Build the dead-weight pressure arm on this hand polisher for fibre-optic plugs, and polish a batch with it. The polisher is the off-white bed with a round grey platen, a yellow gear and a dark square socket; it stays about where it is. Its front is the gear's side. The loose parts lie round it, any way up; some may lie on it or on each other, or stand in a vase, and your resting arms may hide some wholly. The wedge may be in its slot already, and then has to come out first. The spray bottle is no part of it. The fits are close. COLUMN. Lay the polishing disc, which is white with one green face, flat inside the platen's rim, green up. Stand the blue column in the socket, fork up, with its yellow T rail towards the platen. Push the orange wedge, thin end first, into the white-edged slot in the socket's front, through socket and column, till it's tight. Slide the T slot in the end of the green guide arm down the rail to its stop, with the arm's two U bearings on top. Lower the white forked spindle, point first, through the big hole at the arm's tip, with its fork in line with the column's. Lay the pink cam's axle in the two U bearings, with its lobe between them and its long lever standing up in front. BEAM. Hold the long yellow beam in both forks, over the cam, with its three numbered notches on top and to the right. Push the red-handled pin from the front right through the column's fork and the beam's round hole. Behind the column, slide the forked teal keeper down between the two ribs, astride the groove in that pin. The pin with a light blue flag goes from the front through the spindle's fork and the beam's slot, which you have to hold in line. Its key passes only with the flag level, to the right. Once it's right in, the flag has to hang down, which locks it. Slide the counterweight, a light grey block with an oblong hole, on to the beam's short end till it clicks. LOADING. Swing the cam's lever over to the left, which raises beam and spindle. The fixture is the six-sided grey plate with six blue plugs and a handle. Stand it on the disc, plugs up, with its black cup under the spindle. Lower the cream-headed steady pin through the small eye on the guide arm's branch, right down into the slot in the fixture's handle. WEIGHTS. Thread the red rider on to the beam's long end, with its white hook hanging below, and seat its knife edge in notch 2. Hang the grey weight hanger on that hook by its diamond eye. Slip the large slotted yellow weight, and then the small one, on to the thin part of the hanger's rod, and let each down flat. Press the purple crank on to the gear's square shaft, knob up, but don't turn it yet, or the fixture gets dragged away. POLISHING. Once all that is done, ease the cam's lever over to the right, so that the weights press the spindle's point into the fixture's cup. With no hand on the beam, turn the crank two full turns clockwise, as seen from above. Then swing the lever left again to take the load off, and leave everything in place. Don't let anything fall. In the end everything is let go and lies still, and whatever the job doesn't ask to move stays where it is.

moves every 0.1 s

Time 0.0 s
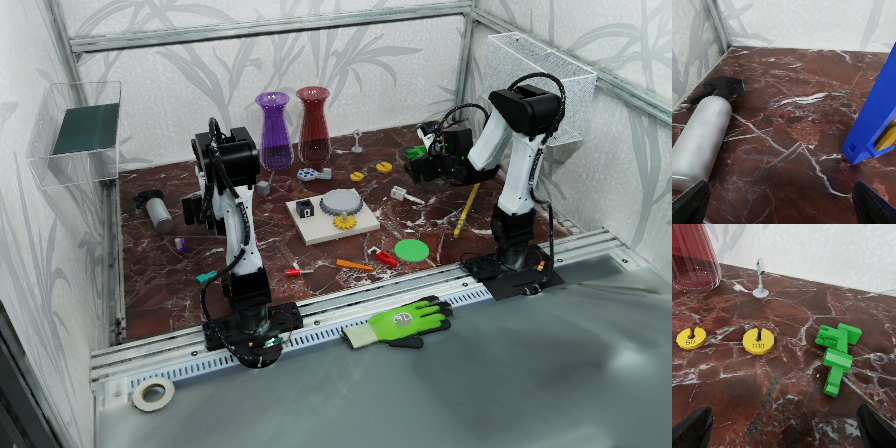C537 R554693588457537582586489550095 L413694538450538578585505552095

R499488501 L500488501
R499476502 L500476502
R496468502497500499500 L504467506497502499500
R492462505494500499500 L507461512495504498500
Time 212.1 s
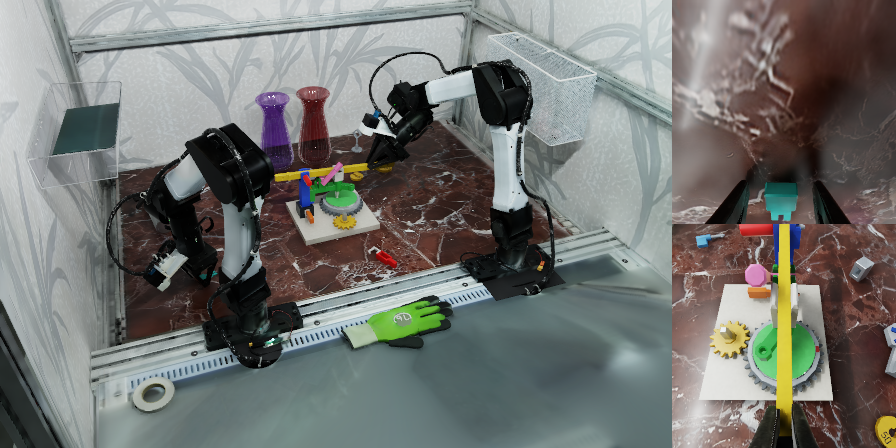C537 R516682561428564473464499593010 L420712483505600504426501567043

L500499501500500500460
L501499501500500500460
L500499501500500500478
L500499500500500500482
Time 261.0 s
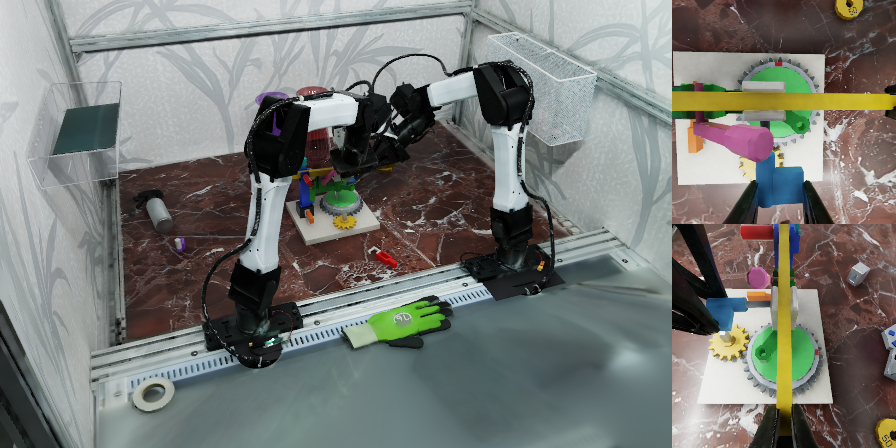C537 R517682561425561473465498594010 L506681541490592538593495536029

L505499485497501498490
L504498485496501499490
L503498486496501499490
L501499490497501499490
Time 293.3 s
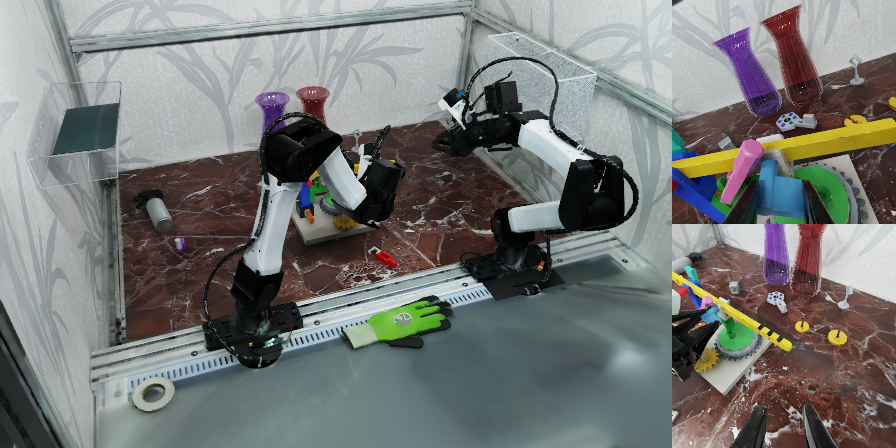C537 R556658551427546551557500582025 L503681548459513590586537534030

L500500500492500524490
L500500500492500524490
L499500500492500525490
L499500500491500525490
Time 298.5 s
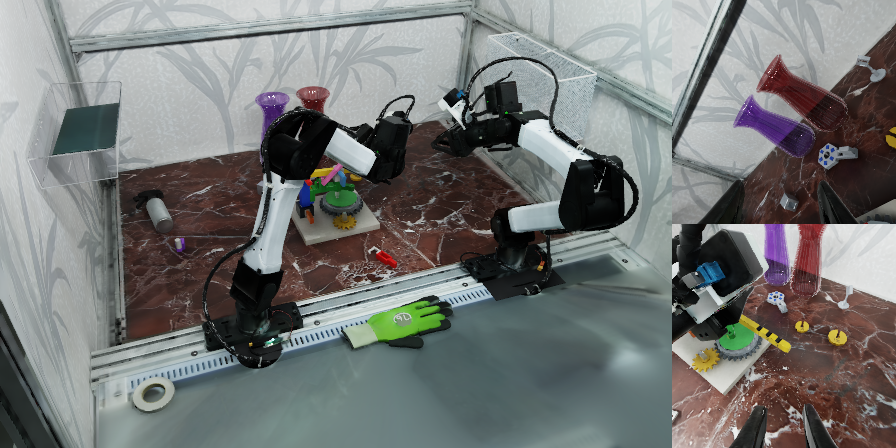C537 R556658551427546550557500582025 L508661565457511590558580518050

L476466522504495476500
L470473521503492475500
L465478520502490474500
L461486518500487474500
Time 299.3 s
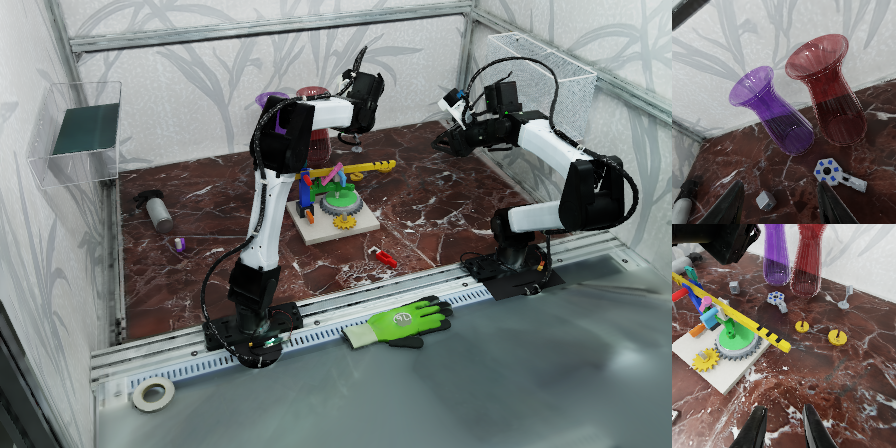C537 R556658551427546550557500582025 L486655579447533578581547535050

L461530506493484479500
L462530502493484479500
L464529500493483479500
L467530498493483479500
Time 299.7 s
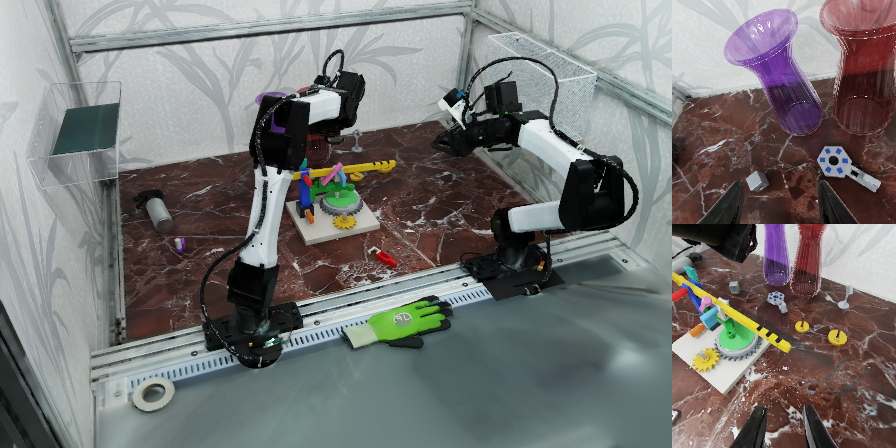C537 R556658551427546550557500582025 L474665582444550566583533545050

L468532496493482479500
L470534492494482479500
L472533490494481480500
L474532489496481480500
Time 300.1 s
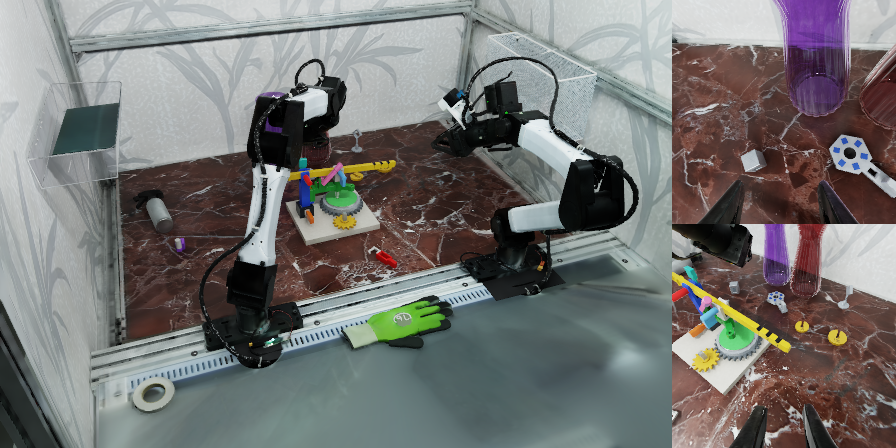C537 R556658551427546550557500582025 L464676580445566551579521557050

L476530489497480481500
L478530488497479482500
L479531487498479482500
L481532487498479483500
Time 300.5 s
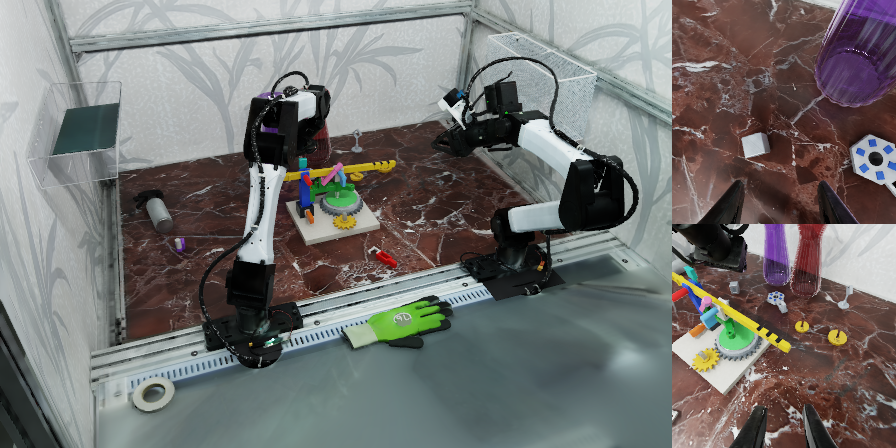C537 R556658551427546550557500582025 L458686577450578538569509572050

L483528487499480485500
L486524487498483489500
L488524489497487492500
L490522492497490494500
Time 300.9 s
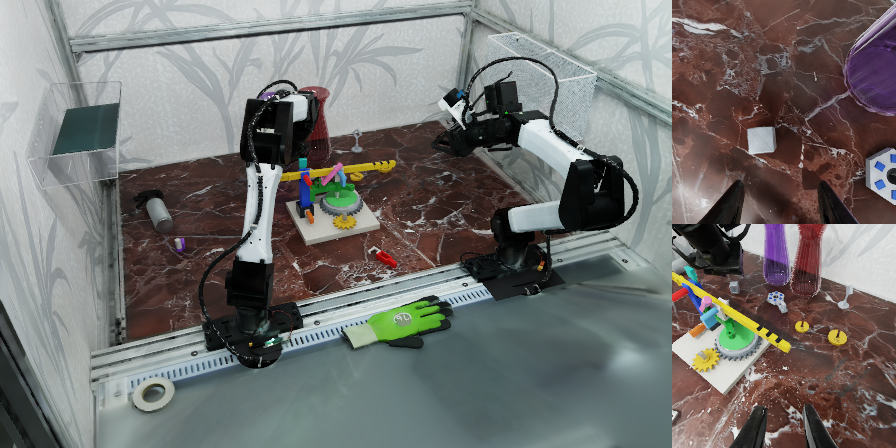C537 R556658551427546550557500582025 L455692575455583532559501581050

L489520493497492496500
L489517494498493498500
L489514496498494499500
L490511497499495499500
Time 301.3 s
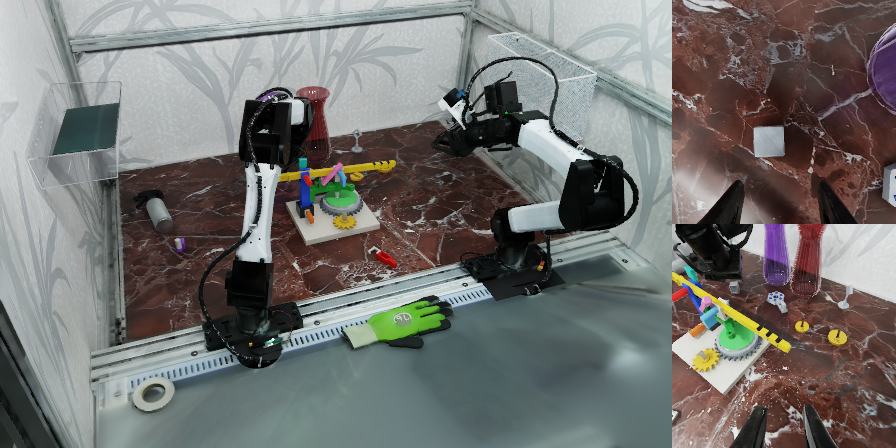C537 R556658551427546550557500582025 L453697573457586527554500584050

L490511498499495499500
L490510498499495500500
L490510498499495500500
L492508498499496501500
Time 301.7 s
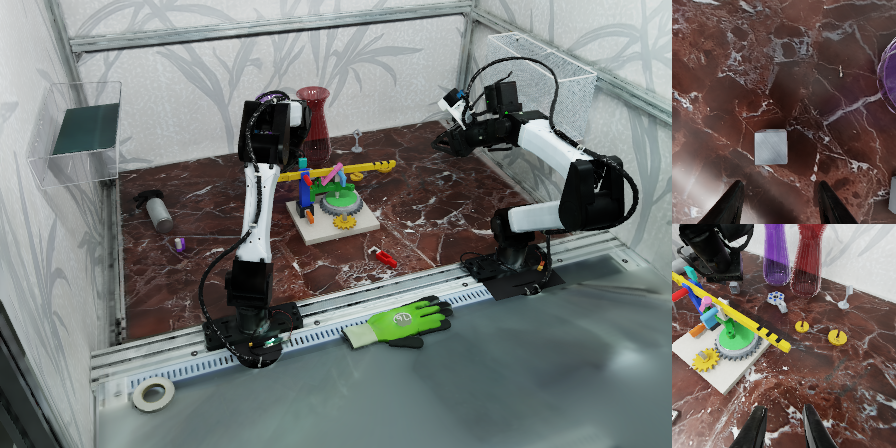C537 R556658551427546550557500582025 L452700574458587526551499586050

L493505497
L494503497
L494503497
L494502497
L494502497
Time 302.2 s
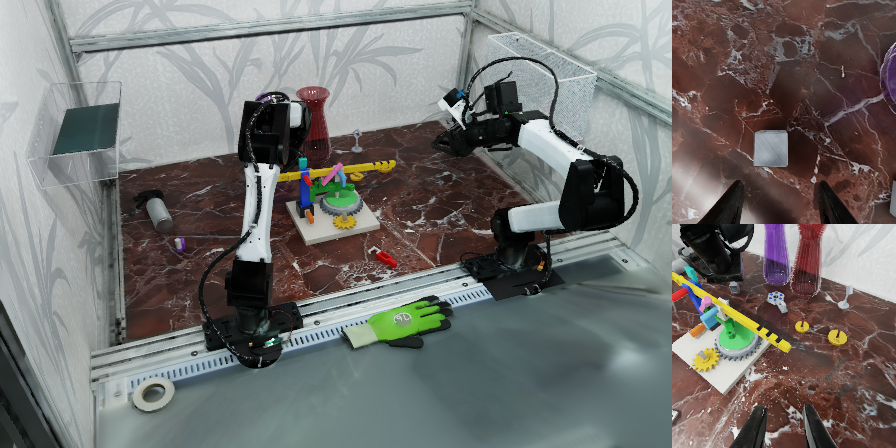C537 R556658551427546550557500582025 L451700574458587526551499586050

L494502497
L494502497
L495502497
L496501498
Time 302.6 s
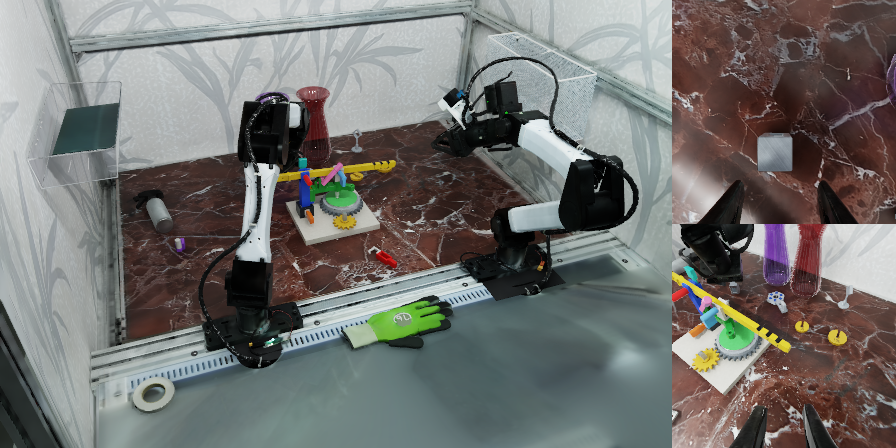C537 R556658551427546550557500582025 L450701573457587525550499587050

L498500498
hold
hold
hold
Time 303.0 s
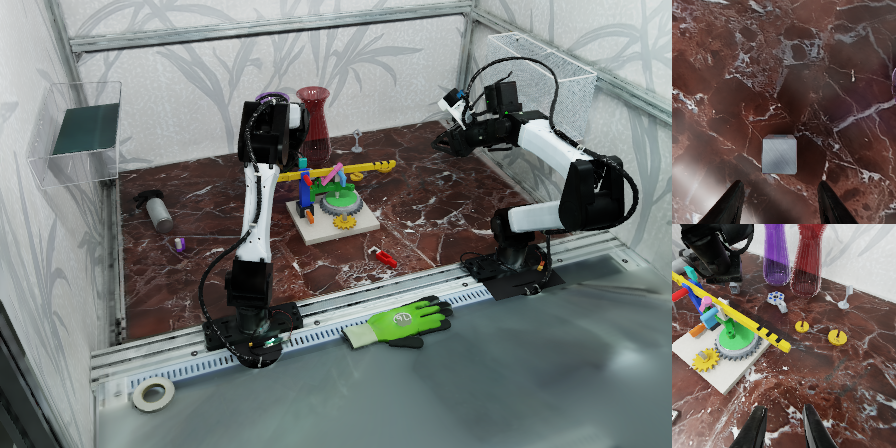C537 R556658551427546550557500582025 L450701573456587524549501587050

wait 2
L498504502
L496509504
L494513505
L492516506
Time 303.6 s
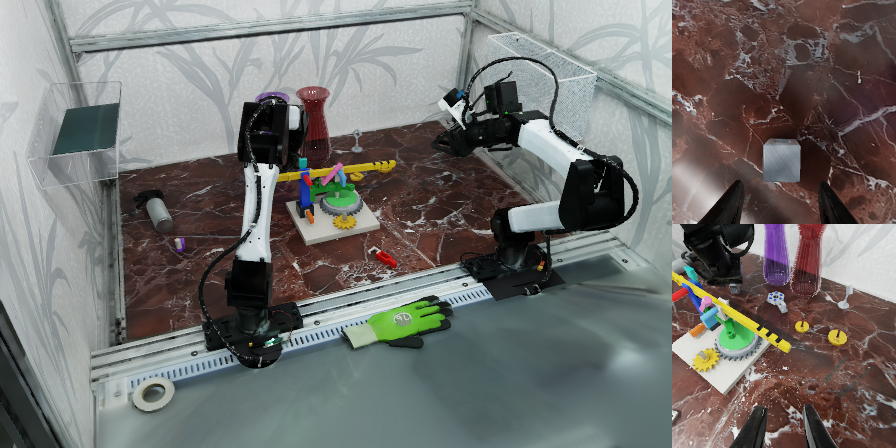C537 R556658551427546550557500582025 L449703573456587523549501587050

L494511506
L496508507
L497506507502502499500
L497507507501503499500
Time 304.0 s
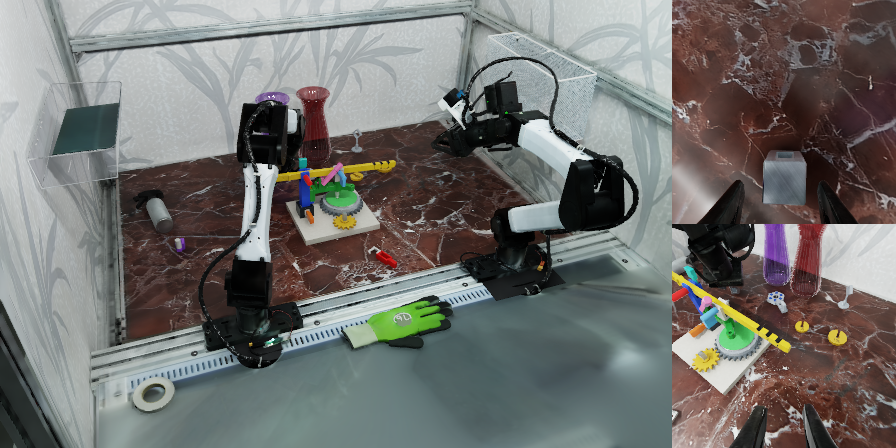C537 R556658551427546550557500582025 L447706574456587523548501588050

L496509506
L498507507
L499508506
L499508506501502498500
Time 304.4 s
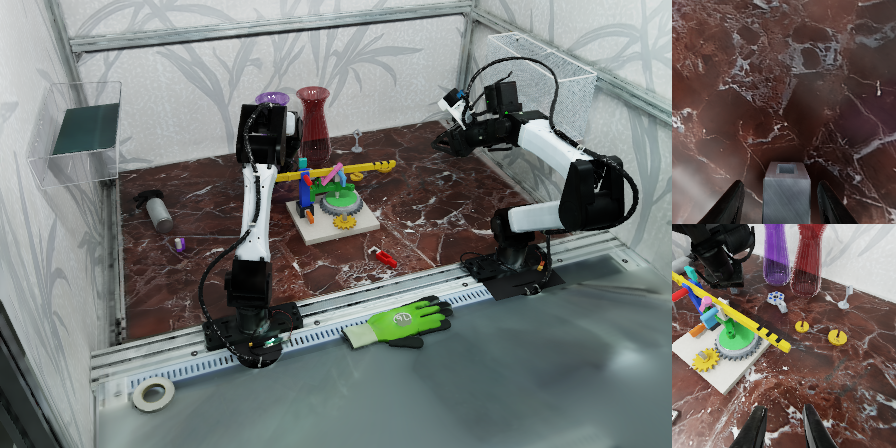C537 R556658551427546550557500582025 L445708574455586523548502588050

L499507506
L500505505
L502504505501503498500
L503503504500503498500
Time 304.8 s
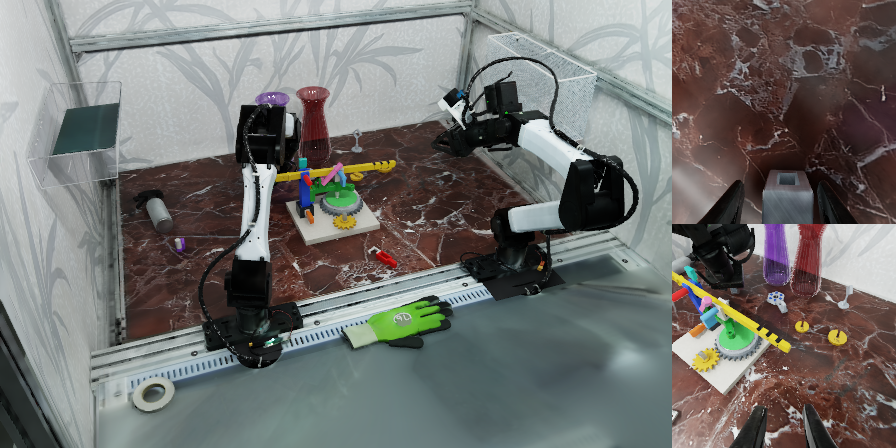C537 R556658551427546550557500582025 L444710575455586523548501588050

L504502504500503498500
L504502504500502498460
L503501504501502498460
L502500504501502499469
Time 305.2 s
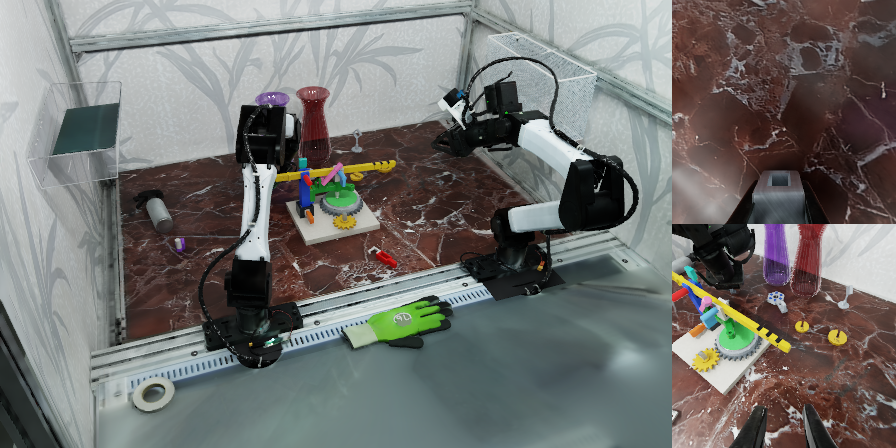C537 R556658551427546550557500582025 L444710575456587523549501587026

L502500503501501499475
L502500502501501499475
L502500501501500499475
L502500501
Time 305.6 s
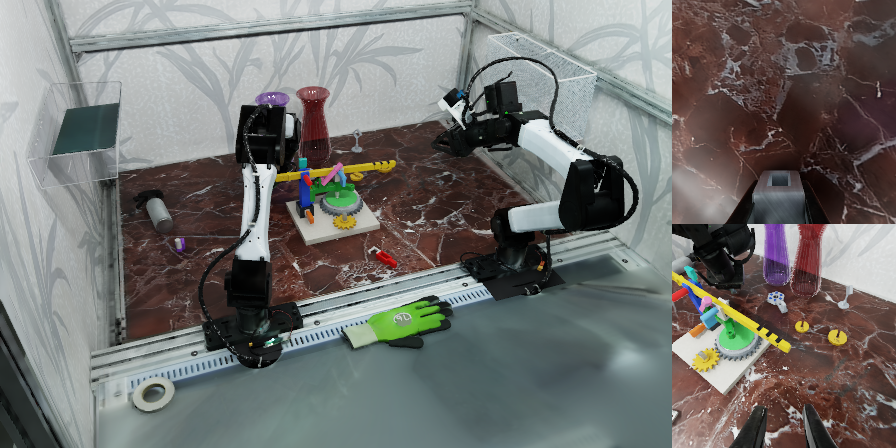C537 R556658551427546550557500582025 L445710575456587524550501587026

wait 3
L500489500
L500478500
L500467499
L498457500
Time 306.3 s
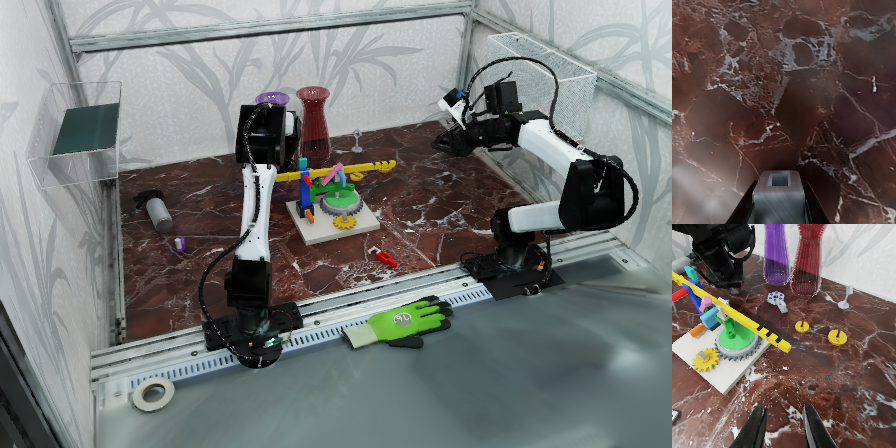C537 R556658551427546550557500582025 L446708575459588523550501586026

L496450500502500503490
L496446499502499503490
L495454498502499503490
L495460498503499503490
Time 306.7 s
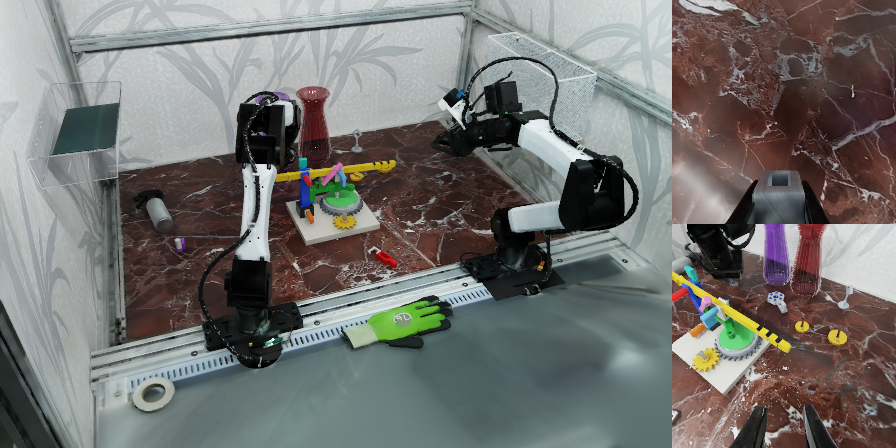C537 R556658551427546550557500582025 L446702576459588522550502586026

L495469498503499503490
L495472498503499503490
L496471500504499503490
L496471501505499503490
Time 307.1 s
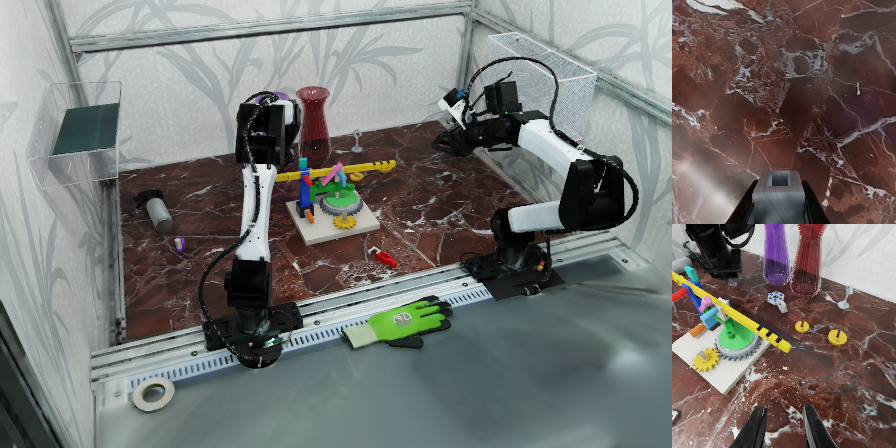C537 R556658551427546550557500582025 L446701575459589520550503586026

L496472502505499503490
L496476503505499503490
L496485503503499503490
L497497500
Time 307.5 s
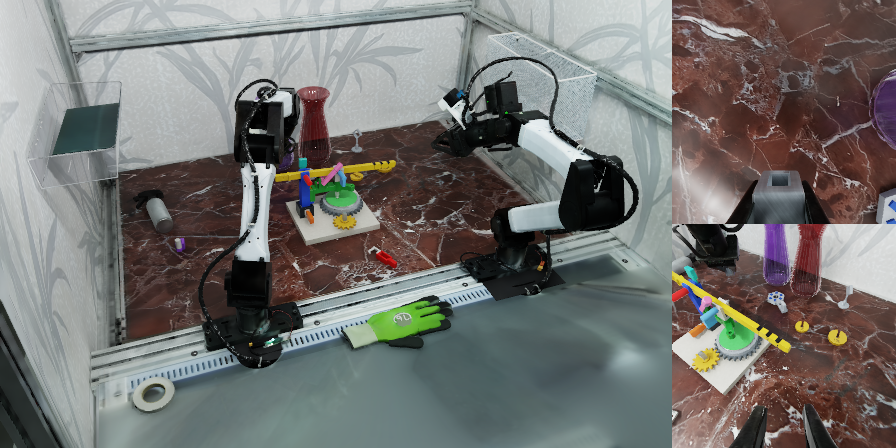C537 R556658551427546550557500582025 L445693576457587525550499587026

L498505498
L500507498
L500507499
L501507499
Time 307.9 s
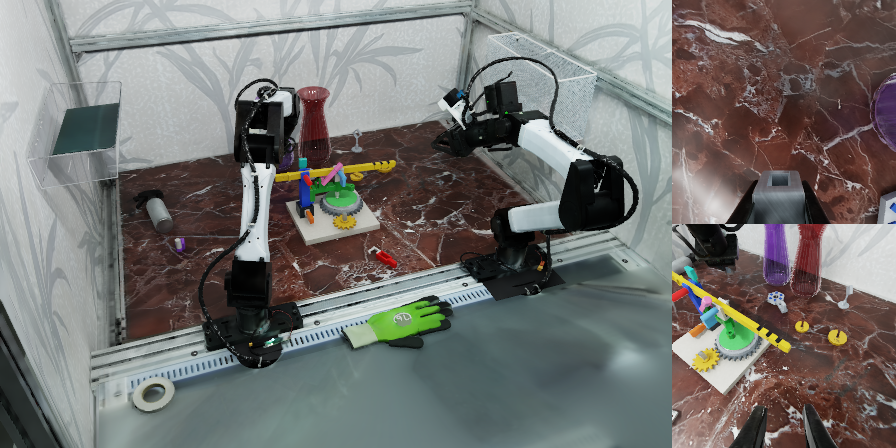C537 R556658551427546550557500582025 L445692576456586525550500587026

L501507499
L501507499
L500506499
L500506499
L500506499
L496506501499505498490
L492505503499510497490
L488506505500518495490
L485500509503524493490
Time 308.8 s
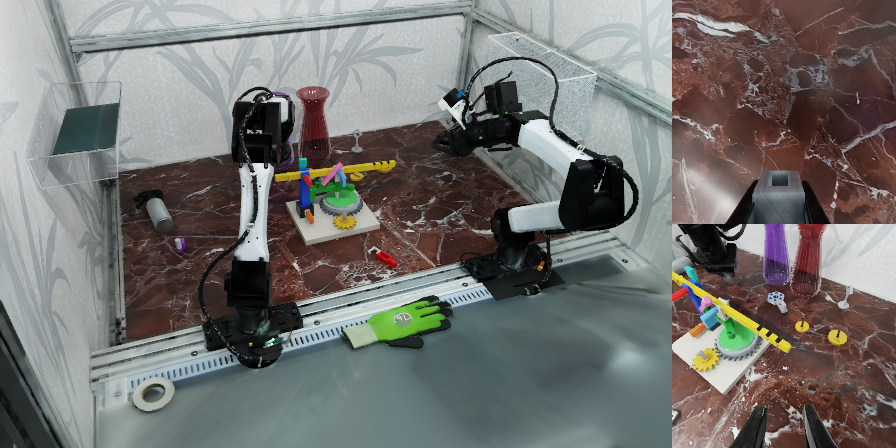C537 R556658551427546550557500582025 L442699574460589522556505583026

L487491510505528493490
L492481513508531493490
L499476513508533494490
L504476510506534496490
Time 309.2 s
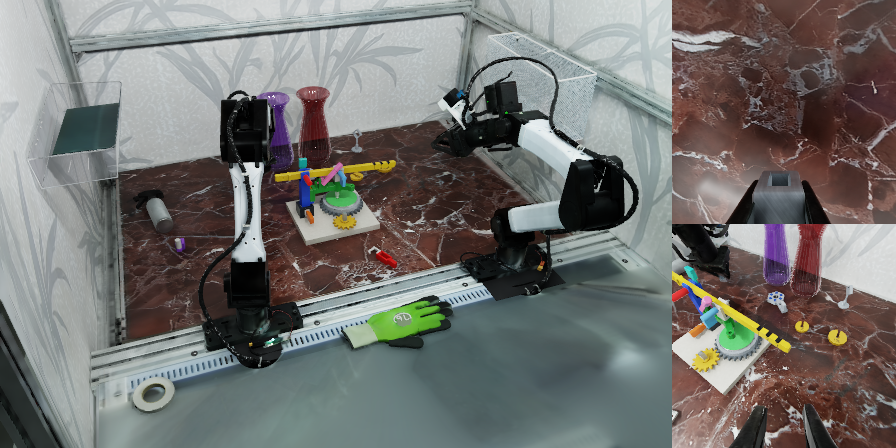C537 R556658551427546550557500582025 L436701572471591529574502567026

L507477506504534497490
L507478503503533498490
L508478499502533498490
L508477497502533498490
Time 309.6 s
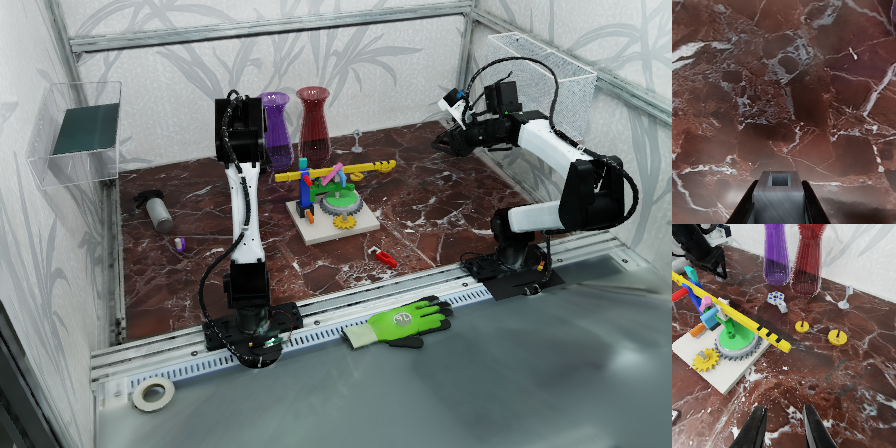C537 R556658551427546550557500582025 L437700569481593531590503543026

L509476495502533498490
L510477492502533498490
L512477490501533498490
L513478488501533498490
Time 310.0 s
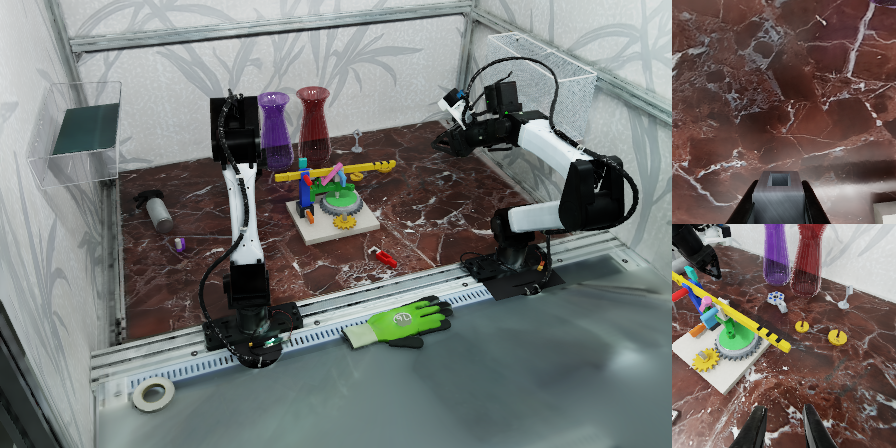C537 R556658551427546550557500582025 L437698565490594531598505517026

L514477487501533498490
L514478485501533497490
L515477484502533497490
L515477484502533496490
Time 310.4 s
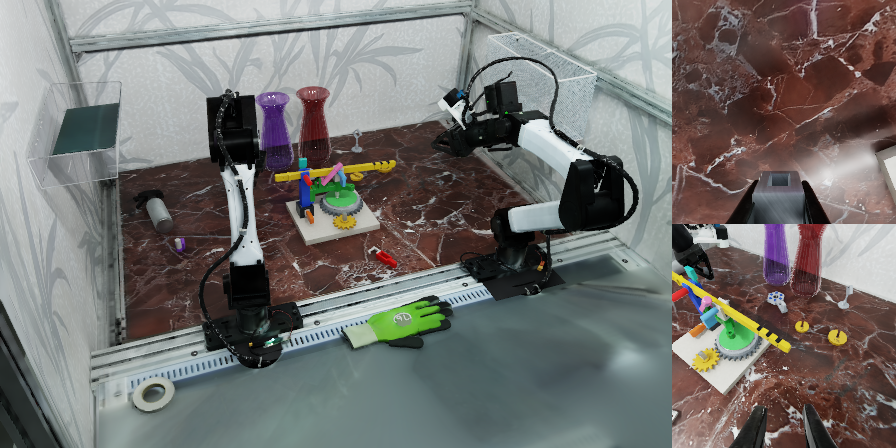C537 R556658551427546550557500582025 L439696560499596529599505488026

L517477483502533496490
L518476483503533495490
L518476481503533495490
L519476480504533494490
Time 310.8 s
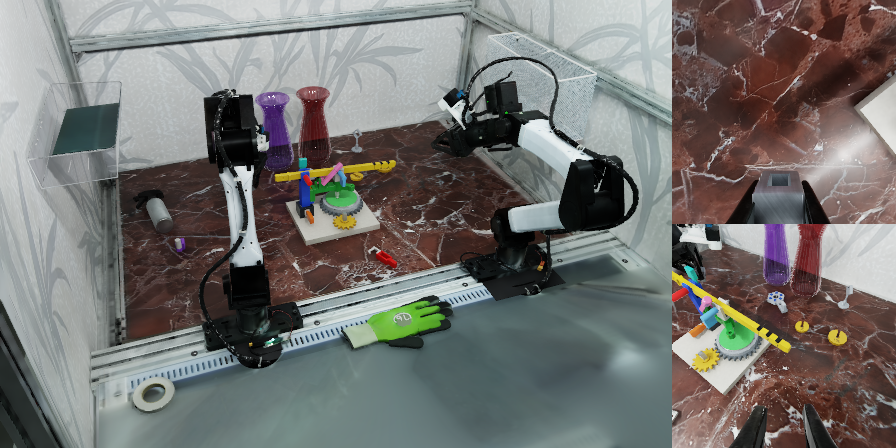C537 R556658551427546550557500582025 L441693554507597525592503461026

L519476480505533493490
L520476479505533492490
L521476479506533492490
L522475479506533491490
